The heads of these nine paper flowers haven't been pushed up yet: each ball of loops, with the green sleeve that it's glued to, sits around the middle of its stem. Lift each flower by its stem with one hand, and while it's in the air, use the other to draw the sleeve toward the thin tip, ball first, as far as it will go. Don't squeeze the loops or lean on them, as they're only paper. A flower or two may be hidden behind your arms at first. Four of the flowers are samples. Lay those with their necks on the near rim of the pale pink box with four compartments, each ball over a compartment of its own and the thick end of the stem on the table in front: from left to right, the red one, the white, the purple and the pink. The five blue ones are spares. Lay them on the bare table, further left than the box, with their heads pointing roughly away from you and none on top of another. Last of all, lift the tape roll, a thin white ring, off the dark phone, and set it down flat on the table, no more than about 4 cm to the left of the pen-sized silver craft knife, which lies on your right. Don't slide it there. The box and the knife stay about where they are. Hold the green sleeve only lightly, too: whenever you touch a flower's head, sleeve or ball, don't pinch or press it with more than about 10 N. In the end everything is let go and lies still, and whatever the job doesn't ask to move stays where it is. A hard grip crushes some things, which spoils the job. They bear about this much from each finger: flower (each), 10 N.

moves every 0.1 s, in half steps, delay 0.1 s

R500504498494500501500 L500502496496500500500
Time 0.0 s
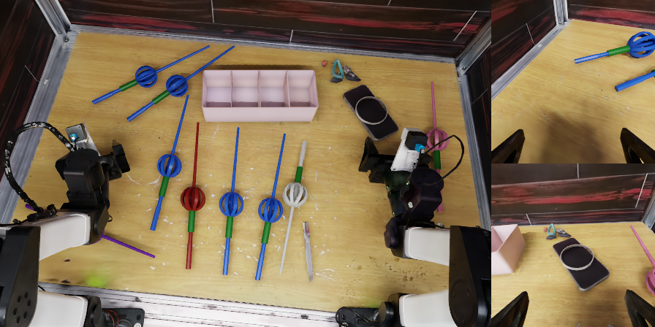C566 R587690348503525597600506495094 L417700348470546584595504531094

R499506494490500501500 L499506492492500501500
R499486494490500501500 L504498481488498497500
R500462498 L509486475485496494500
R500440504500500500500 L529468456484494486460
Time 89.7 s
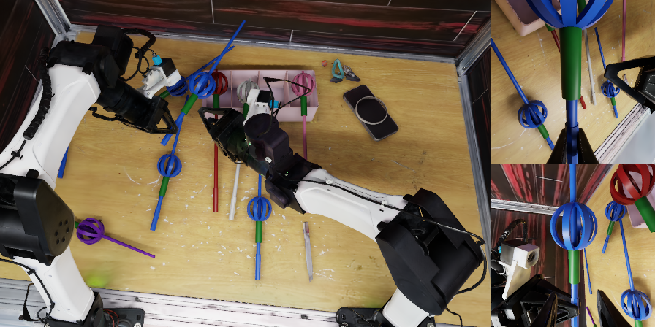C566 R484670351431525568528596493039 L468674345556583498573450454011

R459504529
R450498534
R450498534
R458500523
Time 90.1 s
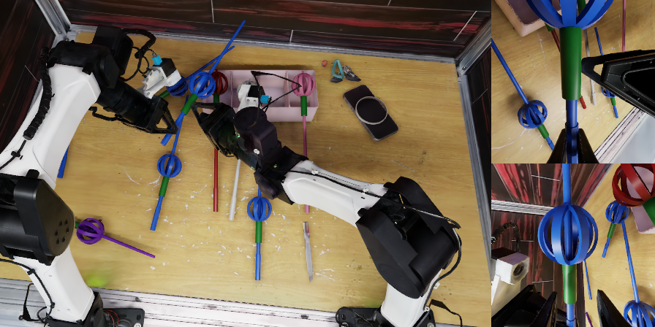C566 R479672356431525568528596494039 L468674345556583498573450454011

R465500514
R478498505
R486496500
R492494497
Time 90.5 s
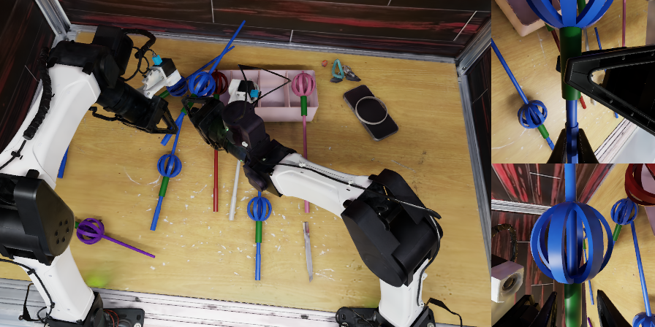C566 R474673359431525568528596494039 L468674345556583498573450454011

R492494497
R494494497500500500490
R492494497500500500490
R494494499500500500494
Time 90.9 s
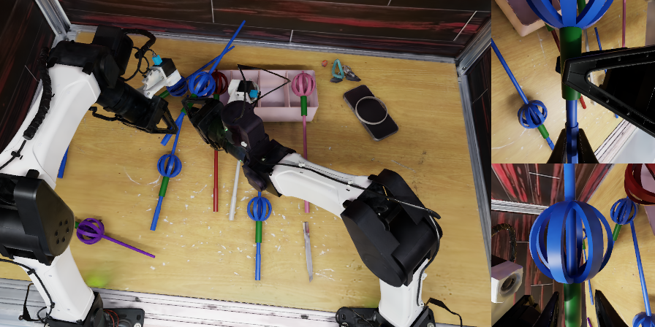C566 R474673359431525568528596493033 L468674345556583498573450454011

R496496498
hold
hold
R500502500500500500484
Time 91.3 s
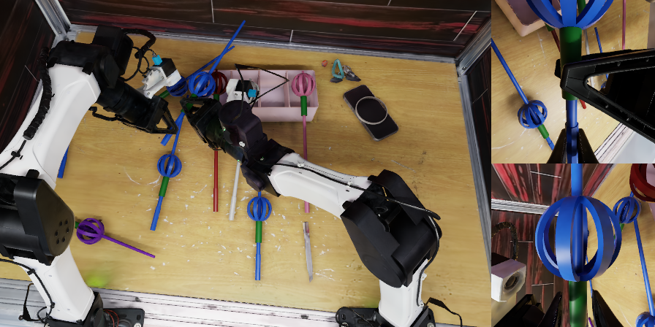C566 R473672359431525568528596493030 L468674345556583498573450454011

R500500500500500500484
R500500500500500500491
hold
hold
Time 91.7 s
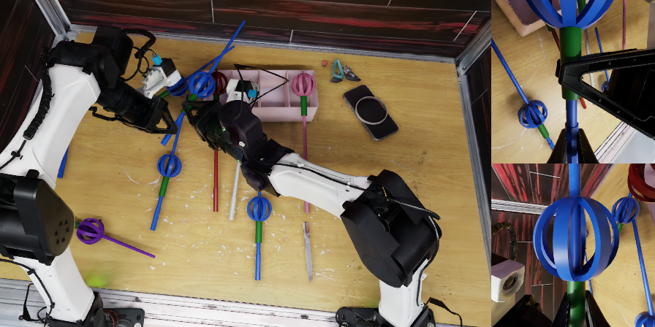C566 R474672359431525568528596493015 L468674345555583498573450454011

hold
R500500502 L500500496
R502500504 L497500494
R508498513 L492502487502500500500
R511498521500498500500 L487502477
R518492532 L482498464
R521478542 L479488456
R529470553506500503500 L474484451506502499500
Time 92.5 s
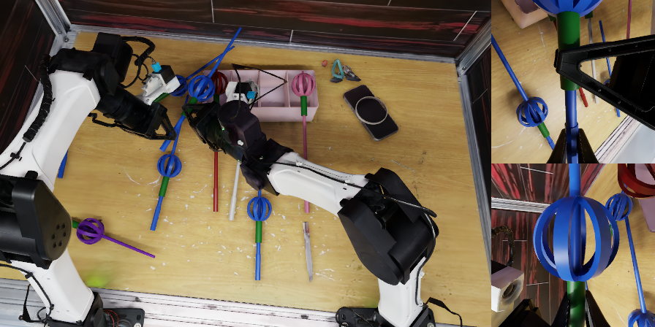C566 R474675359430528566530595491015 L467677342555583497574450455011

R531472557506500503500 L474484451506504499500
R531476555504500503500 L474488451
R530480551 L476492453
R530482547 L476492453
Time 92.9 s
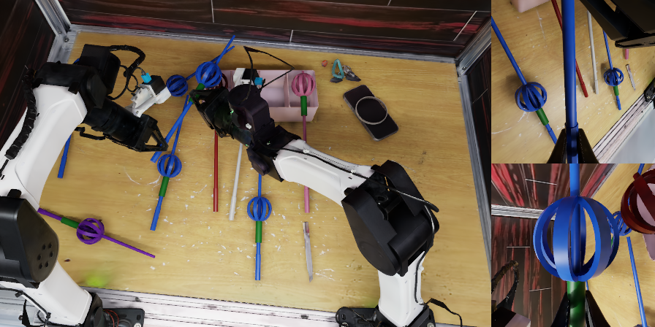C566 R478673367430527566529595492015 L463676335555584498574450454011

R528482545 L479492456502502498500
R523482538504500502500 L482492464
R520484530 L486492471
R517486522 L491492477
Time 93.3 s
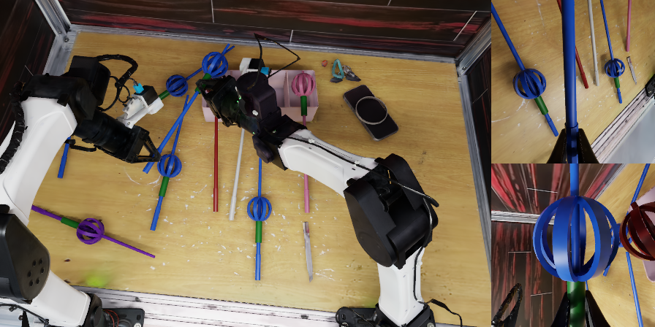C566 R481672373430527567529595492015 L460677330555584498573451453011

R514486518 L494490481
R514486518 L494490483
R514486518 L494490483
R514488516 L496490482
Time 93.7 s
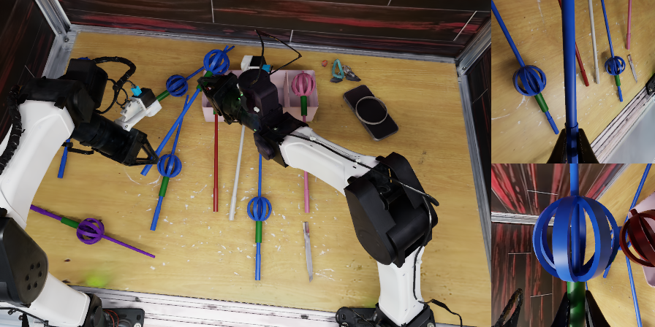C566 R481672373430527567529595492015 L459677329555584498573451453011

R514488514 L496490484
R512488513 L498488486
R512488513 L498488486
R512488515 L498488486
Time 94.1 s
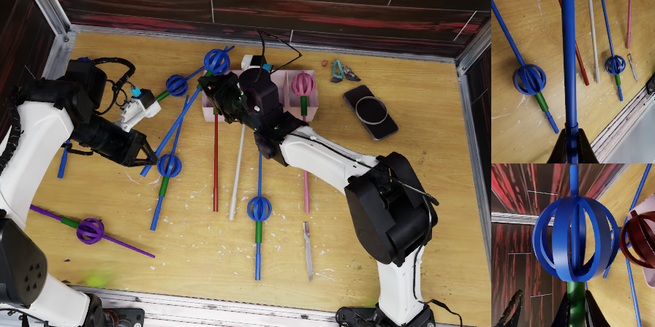C566 R481672374430527566529595492015 L459677329555584498573451453011

R512490513 L499490488
R509494509 L499492490
R504498503 L501496494
L502498496
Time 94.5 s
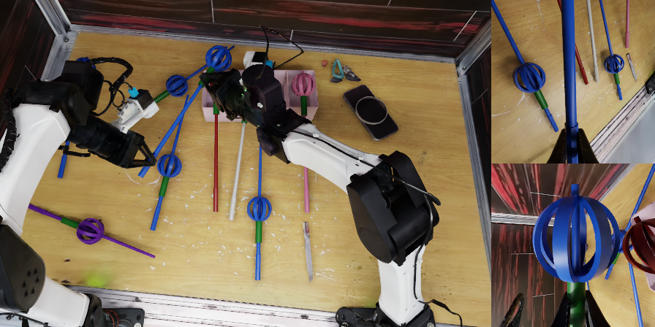C566 R482670375430526566528596493015 L458676328555583499573451452011

R504500503 L502498496
R504500503 L502498496
R504500503 L502500496
R504500503 L502500496
R504500503 L502500496
R504500503
R504500503
R502500504
R504500502502504502535
R506498501502504502535
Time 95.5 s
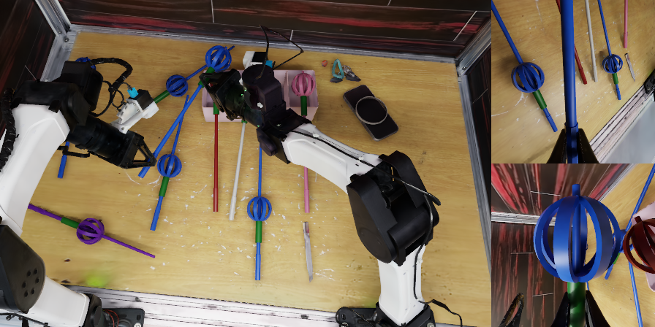C566 R482670375430525567528596493022 L459676327556583498573450453011

R505500491500500500520 L500500504
R497504474498494500500 L502498514
R514500462496492498500 L502498514
R526490452496492498500 L502498514
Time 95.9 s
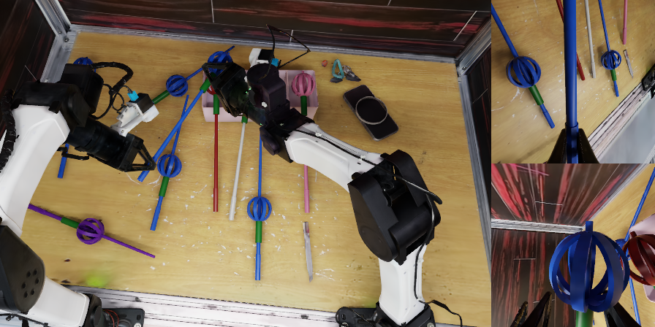C566 R486671377433524570528596494050 L459676325556583496572449454011

R535470443498490500500 L490504521511494507500
R535450441502490504500 L477508529514492514500
R524452447504490503500 L444518539522482530500
R510464452502488504500 L415526547527472541500
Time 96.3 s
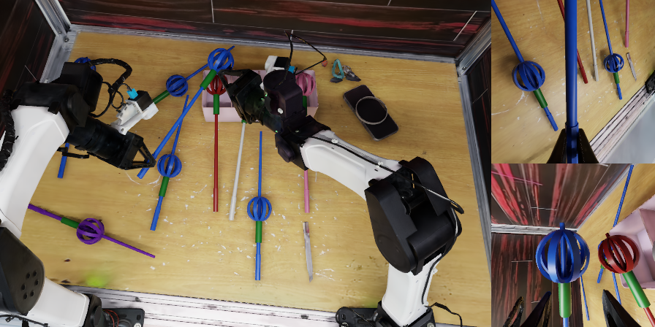C566 R496669373435526572528596491050 L457676328553585501575454452011

R495478460500486502500 L372536554531458553500
R486488463498486500500 L342540561534446560500
R482488466500486500500 L327550565525440559500
R482488466500486500500 L321554568519438556500
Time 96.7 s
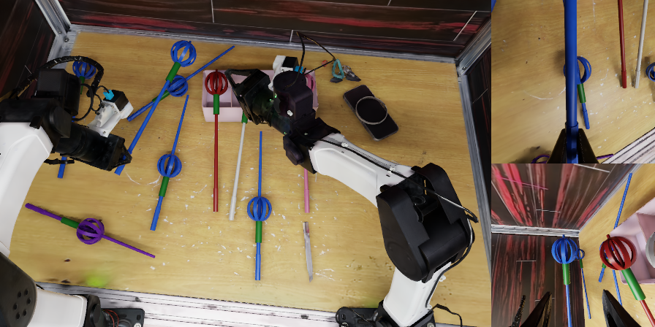C566 R497668372435525572528596492050 L441681332533593519589476462011

R482488466500486500500 L339560566509446543500
R482486466500486500500 L356570558502452534500
R484486472500490502500 L394576543495466523500
R490490483498494500500 L423574529494474517500
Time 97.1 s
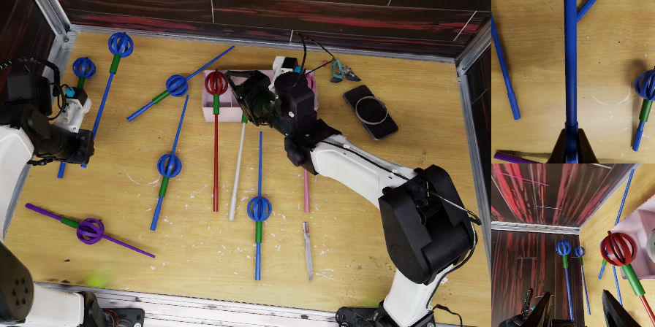C566 R497667371433524570528596493050 L419688339509596528599494486011

R490502487 L454554518495484511500
R491510491 L471540510497488508500
R493510495 L479526509499492506500
R498506498 L481522506499492506500
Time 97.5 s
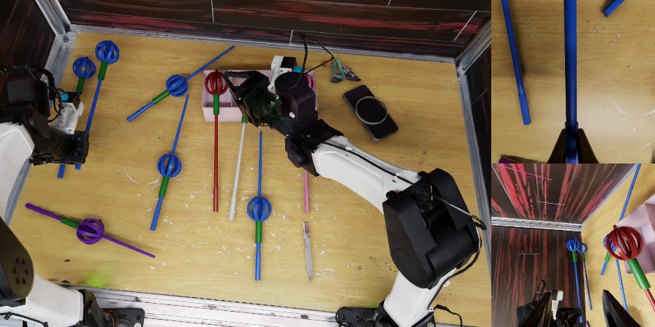C566 R496666369431524568528596494050 L414695341505596526600497491011

R500504502 L483520506499492506500
L482520504499492506500
L482520504497492504500
L482518504497492504500
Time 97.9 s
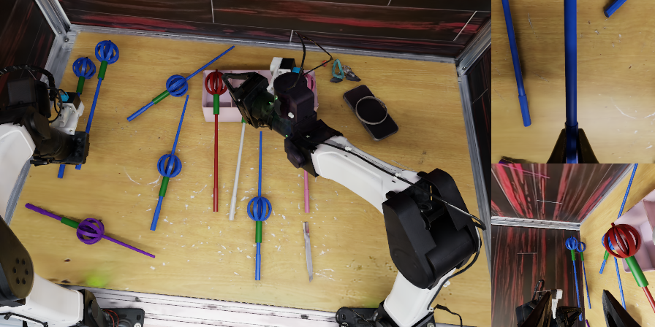C566 R496667368431525568528596493050 L413696341504596526600498492011

L484514504497494504500
L490508503
L494502503
hold
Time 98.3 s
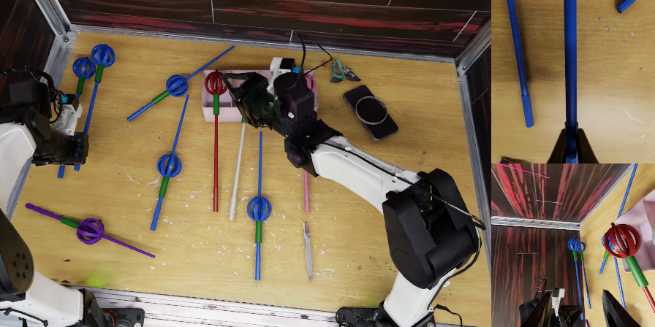C566 R496667368431525568528596493050 L411698341502597525600500494011

hold
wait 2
L499510510506500501500
L496522521510500501500
L498552516508500501500
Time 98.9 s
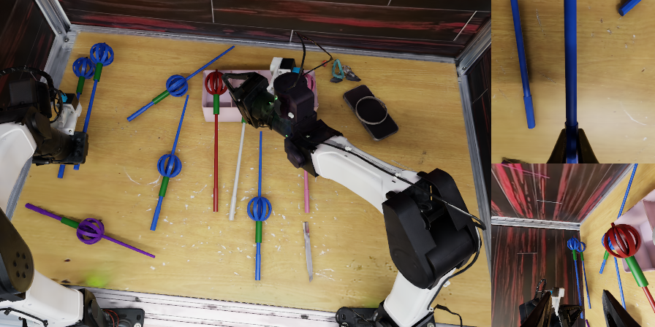C566 R496667368431525568528596493050 L411698343501596527600501495011

L501578506
L503580496498500498500
L503568492496500498500
L500536502
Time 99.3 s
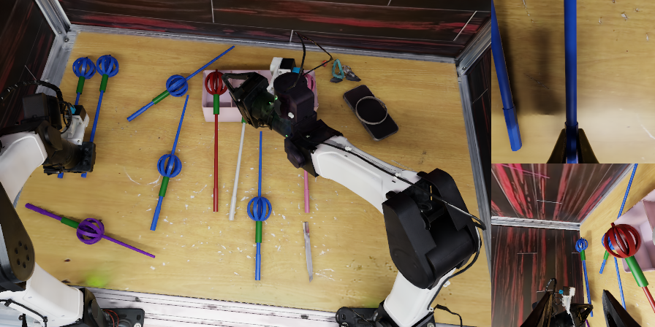C566 R496667368431525568528596493050 L411711341502597524600500495011

L500516504
L500508504
L502510498
L501508494500500500515
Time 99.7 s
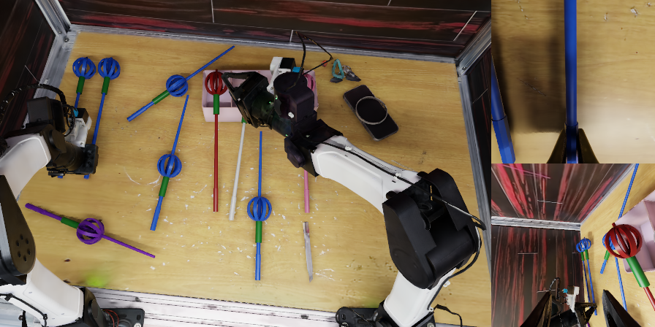C566 R496666369431525568528596493050 L411713342501597526600500495011

L503506494498500500515
L503502490496500498510
L504500483494500499500
L508482483492502497500
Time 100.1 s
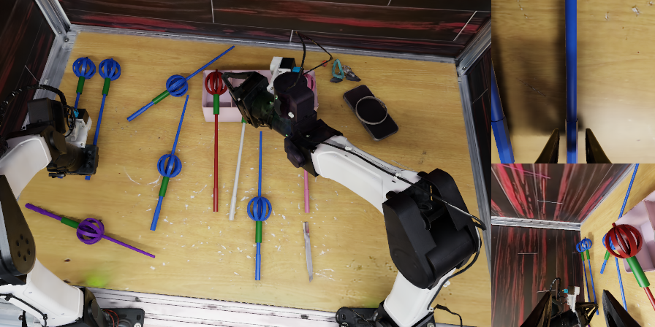C566 R496666369431525568528596493050 L411713342501597526600500495026

L510464483492504497500
L525438507496516497513
L538418532502528496513
L565412569507552491508
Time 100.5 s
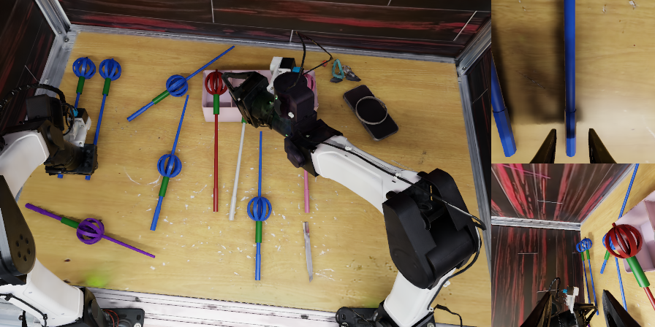C566 R496666369431525568528596493050 L411709342502597522600499494035

L594422591508572487500
L612446609512592480500
L620466612513606478500
L609482604518604480500
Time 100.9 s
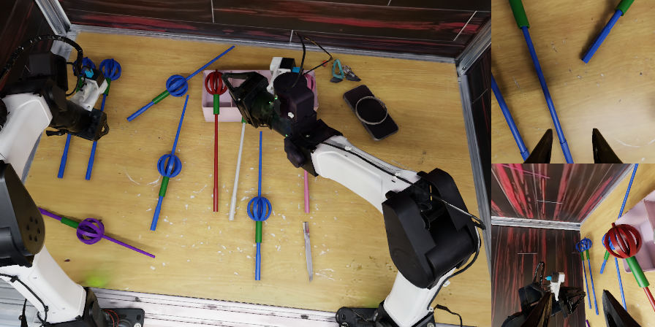C566 R496666369431525568528596493050 L423696364516594529591498458039

L598486595524598481500
L580496563522578483500
L564502543518560486500
L548506514511540489500
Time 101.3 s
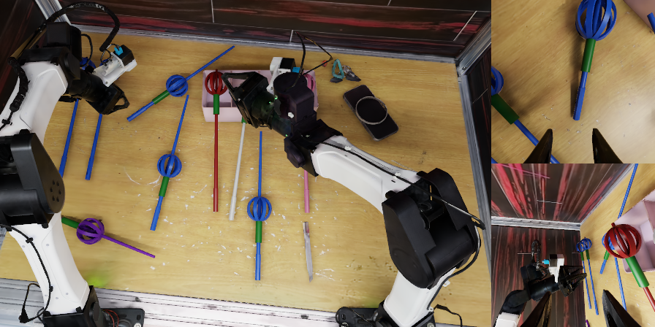C566 R496666369431525568528596493050 L432697379532590530569500427039

L539504503505528491500
L532498498503518492500
L530496498501514492500
L528494499501512492500
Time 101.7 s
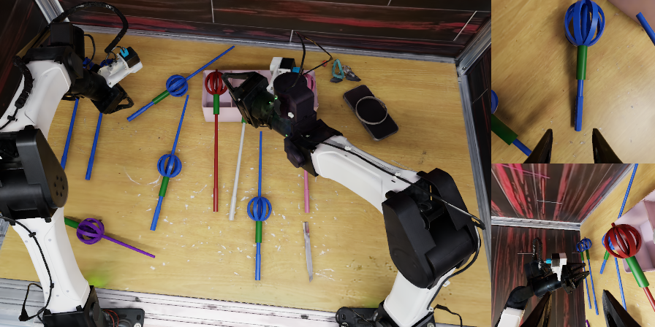C566 R496666369431525568528596493050 L433698380535589530564500423039

L528494499501512494500
L528496497501510494500
L528496497501510494500
L524496495499508494500
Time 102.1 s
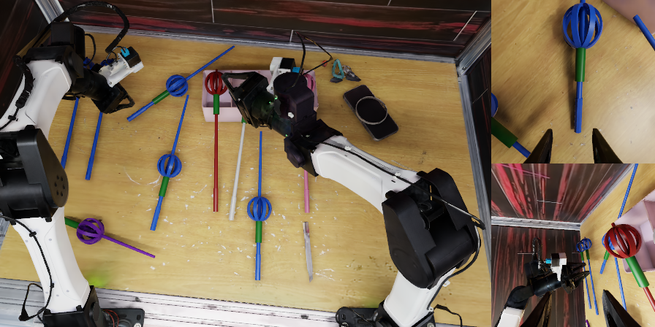C566 R496666369431525568528596493050 L434698380536588529562500422039

L516496496500506496500
L506498497
hold
hold
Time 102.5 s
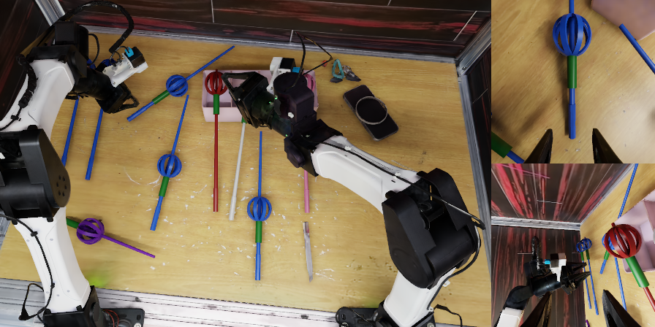C566 R496666369431525568528596493050 L437697379539587528560499420039

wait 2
L497506504502500500500
L497512510504500500500
L497528510
L497544512
L497560506
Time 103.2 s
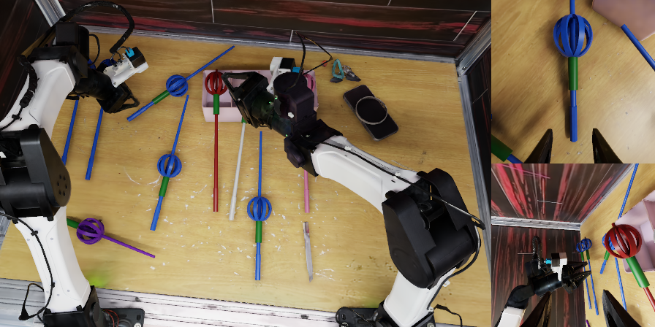C566 R496666369431525568528596493050 L437698380540587529559500419039

L498572502
L498572500
L498566500
L498548502502500502500
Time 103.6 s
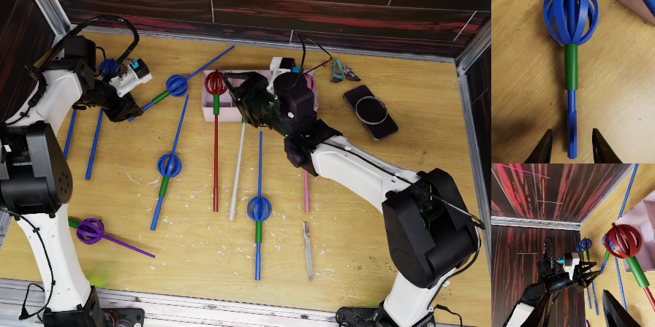C566 R496666369431525568528596493050 L437709380540587527559498419039

L498536502
L498522504
L498516500
L498512498
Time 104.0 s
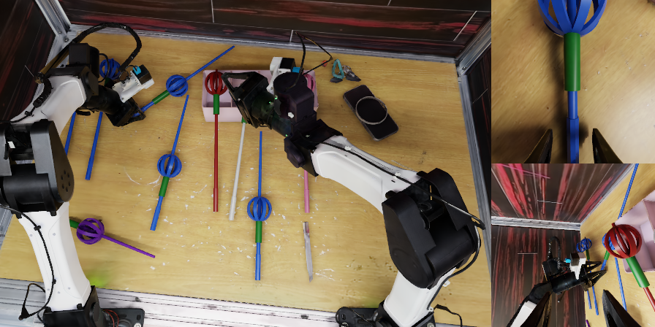C566 R496666369431525568528596493050 L437713380540587528559499419039

L498512496
L497512494
L497512494
L498510496
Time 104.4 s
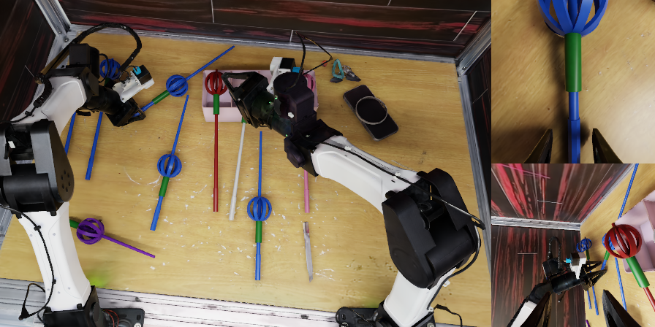C566 R496666369431525568528596493050 L437714380540587528559499419039

L498504498
hold
hold
hold
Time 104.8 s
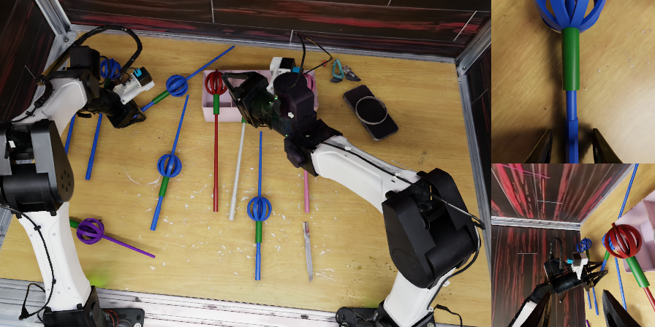C566 R496666369431525568528596493050 L437714380540587528559499419039

hold
L498500500498498500470
L498500500498498500470
L498500498498498500483
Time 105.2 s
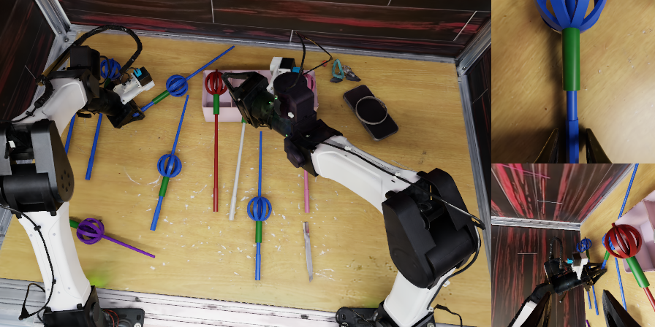C566 R496666369431525568528596493050 L437714380540587528559499419018

hold
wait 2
R502490504506508503500 L497496494
R505480507513516506500 L499492492494500501500
R501478490522530513500 L500472486492498499500
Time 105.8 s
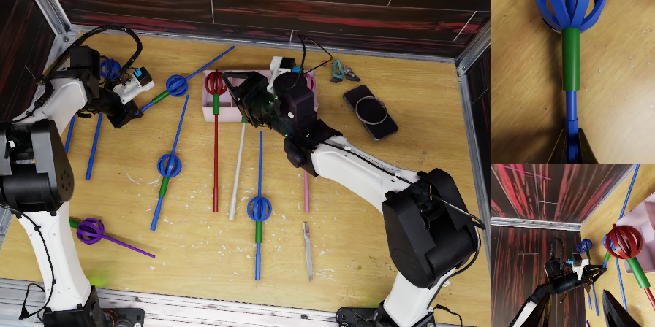C566 R495665369432522570527596495050 L437714380540587528559499419011

R496482470526542519500 L502452484490496497500
R484512433525548525490 L511414478489490493500
R474516415524552531490 L519378477493484489500
R472522419520546530494 L536342465494478485500
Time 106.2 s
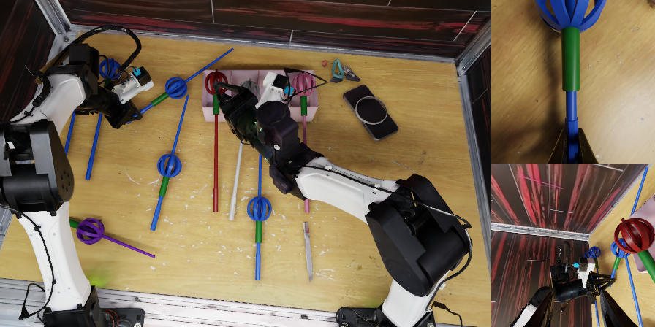C566 R490666361442511580520598501043 L437712376540589522561492421011

R477532430513540527500 L553314457498476480500
R499526460506532519500 L577322434495476478500
R511518478504524514500 L592346412491478477500
R519510494501516508500 L603388385483486480500
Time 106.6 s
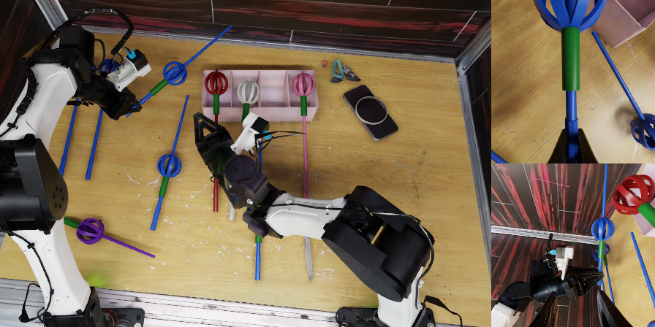C566 R481671349453499588509599506040 L446687368542587524569486429011

R520512500498510502500 L605424370478494485500
R516518498498506498500 L589444388480500488500
R512522497496504497500 L574452408485504492500
R512524497495502495500 L548456444493502495500
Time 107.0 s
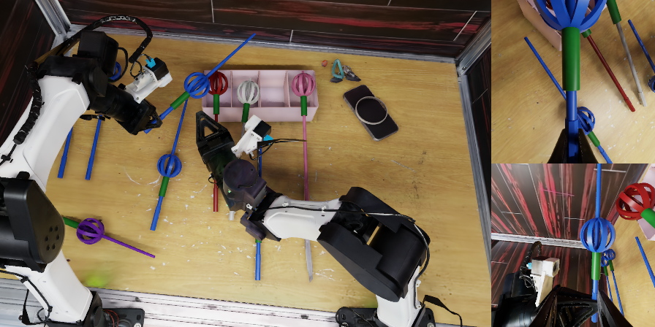C566 R482669349457495590506600508040 L460680352545588515568476431011

R509526495495502495500 L530462464
R507524495495500495500 L516468480
R504514498 L508472487
R500508498 L505472491505500495500
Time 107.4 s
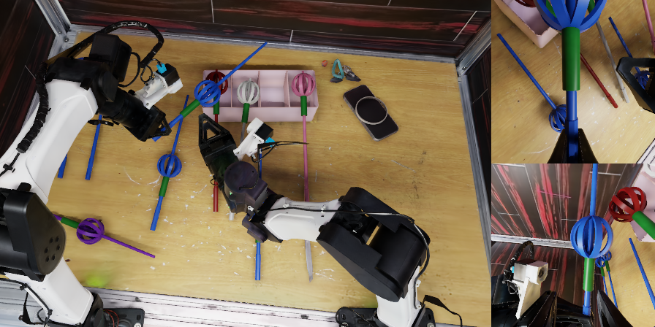C566 R484671349458498591507600506040 L464678347546588511568473432011

R500504500 L505472493505502495500
R500504500 L505472493507502495500
R500504500 L505472493507502495500
L505474495507500495500
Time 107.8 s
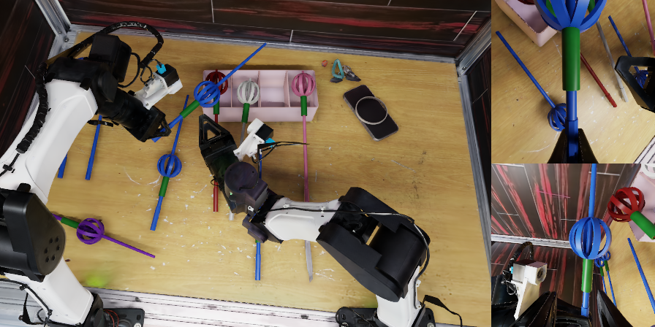C566 R484671349458498591507600506040 L464677346546588511568473432011

L506482497505500495500
L506494499
L506504501
L504506503
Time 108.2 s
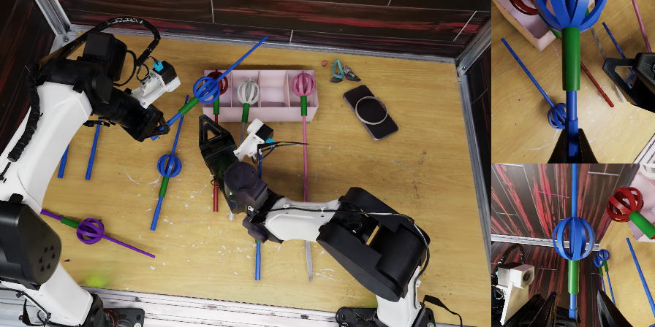C566 R484672349458498591508600506040 L464674346547587514568474431011

L502504504
L500504504
L500504502
L500504502
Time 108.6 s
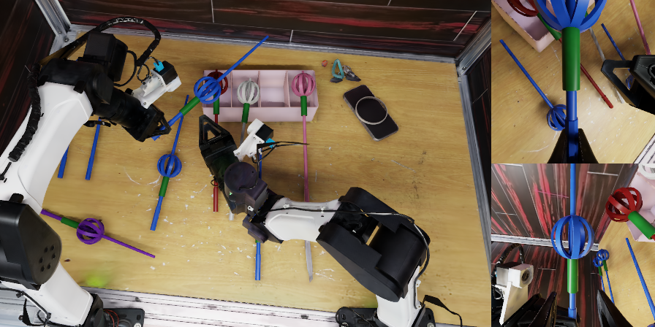C566 R484672349458498591508600506040 L465674346548587514567474431011

L500504500
L500504500
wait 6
R495502505
R487504512498500498500
R473504523
R458498535
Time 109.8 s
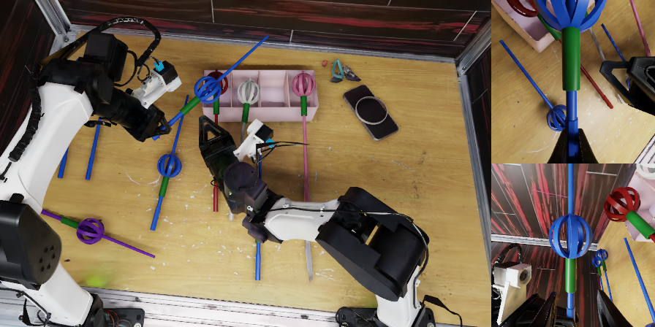C566 R483674349458500591510599504040 L465674346548587514567474431011

R451488542498500504500
R451486542
R460488533
R467490526500498502500
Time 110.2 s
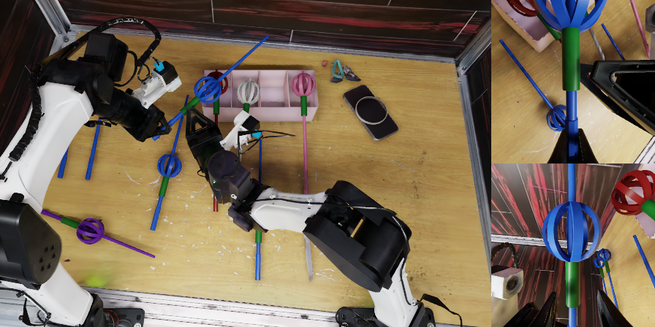C566 R475672355458499591508600504040 L465674346548587514567474431011

R480494517
R487494512
R493492507
R493490507
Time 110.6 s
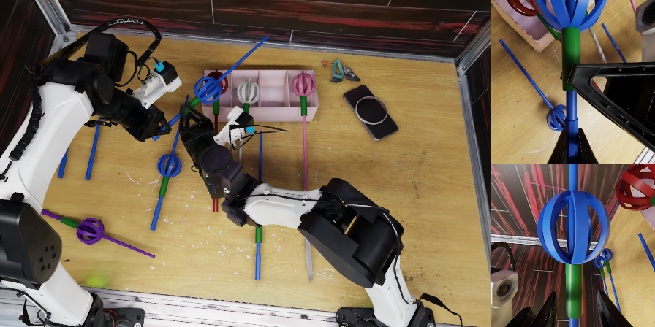C566 R474673356457501590508600503040 L465675346548587514567474431011

R493490507502498504489
R493490507502500504489
R497494504500500502494
R498496500
